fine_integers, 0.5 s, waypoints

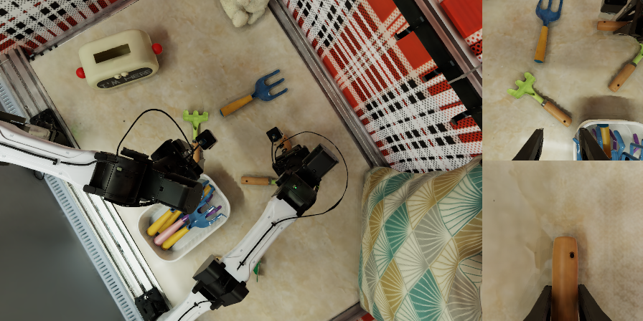R 564 -79 27, 28 41 -87, 96 -3 29, 22. L 340 33 185, 50 11 -86, 11 -99 -7, 33. Camera 401 -72 892, 3 5 -100, 85 -52 0
56392,-7879,2724,-20537,-21220,-7722,2232,33965,3340,18500,-29357,-1283,-8055,3291

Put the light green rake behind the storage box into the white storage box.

57059,-7489,11971,-20343,-21296,-10108,0,38655,5106,19394,-30251,-515,-7193,3828
